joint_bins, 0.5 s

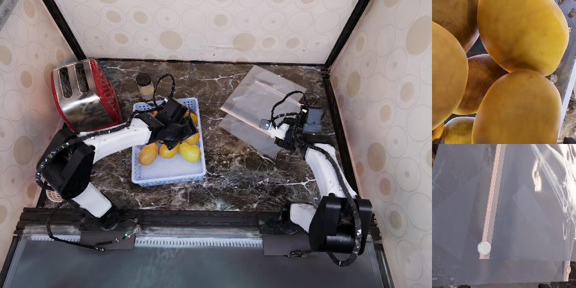R joints -4 64 40 -27 -14 -74, 302 -281 132, 61 22 -76, 78 -32 53, 46. L joints -40 93 57 -24 -1 -66, 300 60 94, 39 -31 -86, 36 -82 46, 84. Camera -180 -44 940, 46 -1 -89, 1 -100 2

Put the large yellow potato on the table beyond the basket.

170 123 141 100 154 154 160 128 138 128 137 128 128 104
